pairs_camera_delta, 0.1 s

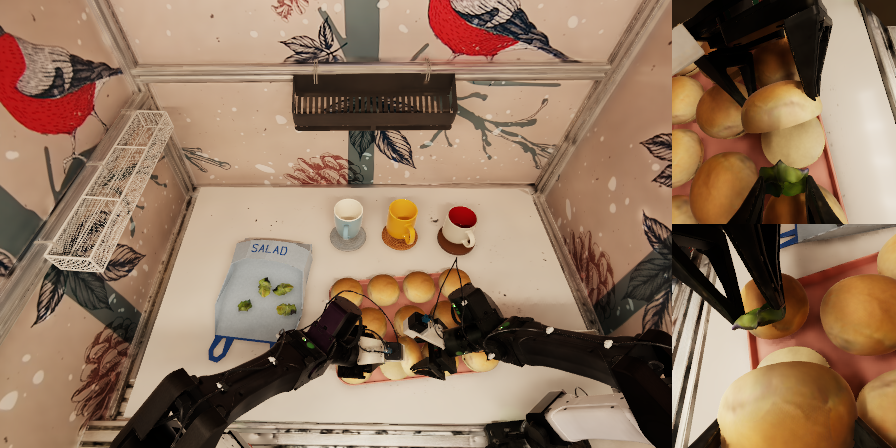R 170 295 826, -77 42 48, 12 -64 76, 69. L 89 285 799, 68 32 66, -6 92 -39, 29. Camera 897, -1 -61 -79

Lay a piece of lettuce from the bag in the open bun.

R: position x=+0 y=+0 z=+0 grip=-2 | L: position x=+18 y=+9 z=+24 rotation rx=-0.1 ry=-1.0 rz=-0.5 grip=-1
